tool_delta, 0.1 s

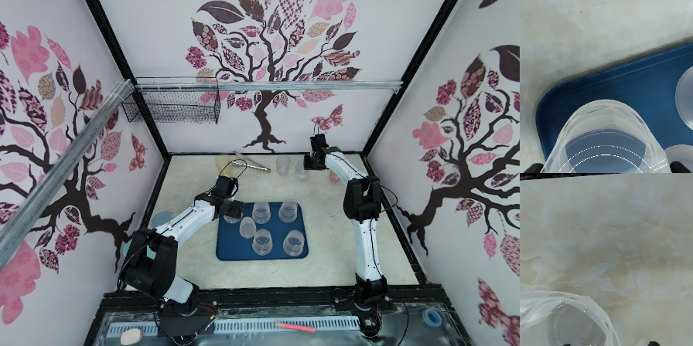R 263 794 723, -3 85 53, 100 5 -2, 40. L -114 777 466, 14 87 48, 96 0 -28, 71. Camera 878, 1 76 65, 100 -1 0

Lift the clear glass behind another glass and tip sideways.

R503503506501502501499 L500500511500500499460
